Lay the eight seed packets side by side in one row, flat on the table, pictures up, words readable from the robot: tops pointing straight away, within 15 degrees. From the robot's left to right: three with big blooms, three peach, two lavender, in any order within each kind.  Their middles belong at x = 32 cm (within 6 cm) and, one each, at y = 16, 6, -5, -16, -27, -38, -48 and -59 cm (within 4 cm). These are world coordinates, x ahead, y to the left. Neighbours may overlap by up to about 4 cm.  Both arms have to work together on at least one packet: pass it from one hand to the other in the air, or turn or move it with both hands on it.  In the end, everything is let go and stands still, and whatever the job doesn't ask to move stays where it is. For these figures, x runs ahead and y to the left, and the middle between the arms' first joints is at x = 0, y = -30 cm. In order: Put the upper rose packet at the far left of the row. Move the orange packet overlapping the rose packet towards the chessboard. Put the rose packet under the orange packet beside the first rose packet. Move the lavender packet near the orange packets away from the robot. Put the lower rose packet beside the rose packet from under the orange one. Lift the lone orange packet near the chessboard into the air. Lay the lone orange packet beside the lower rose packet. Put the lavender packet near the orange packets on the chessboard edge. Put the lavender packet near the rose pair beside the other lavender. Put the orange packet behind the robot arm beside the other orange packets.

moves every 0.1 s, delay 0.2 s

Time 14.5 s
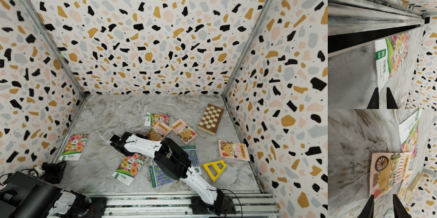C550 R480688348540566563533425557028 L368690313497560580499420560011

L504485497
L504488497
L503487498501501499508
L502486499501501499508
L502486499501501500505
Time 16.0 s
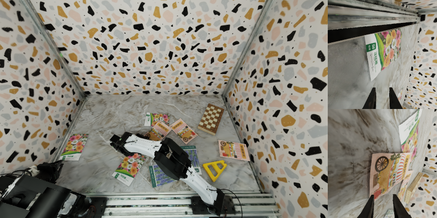C550 R479688348540566563533425557028 L369682311499560580500420560019

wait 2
R499503500500501500500
R497506500
R496507501500502501500
R498507500
R499506500
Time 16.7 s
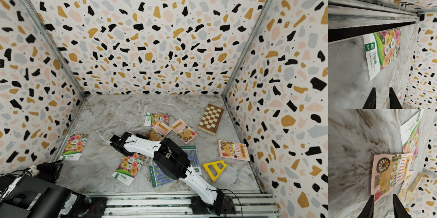C550 R479689348540566563533425558028 L369682311499560580501420560019

R500505499
R500507499
R500509499
R501511499
R502513498
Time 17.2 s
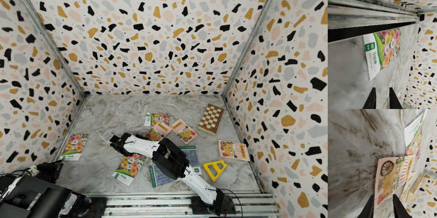C550 R478691348540566563533425558028 L369682311499560580501420560019

R503513498
R503512498
R503512498
R502513498
R503513498
